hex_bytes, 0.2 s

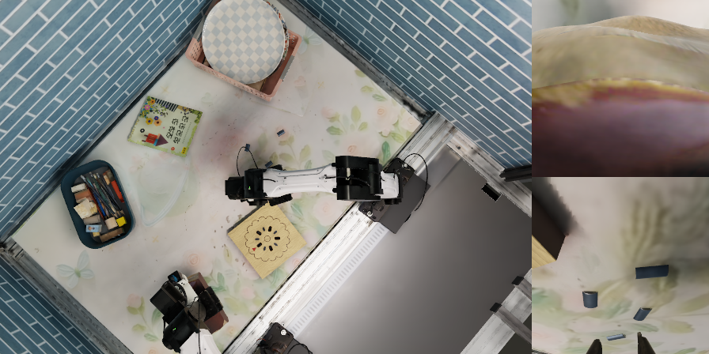R 49 1225 95, 32 94 13, -31 -3 95, 24. L -184 1185 -246, 0 100 -1, 83 0 55, 74. Camera 1283, 0 100 9, 100 0 0

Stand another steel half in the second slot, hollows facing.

79B87C8398307FC8B1C01800800800800800800A33
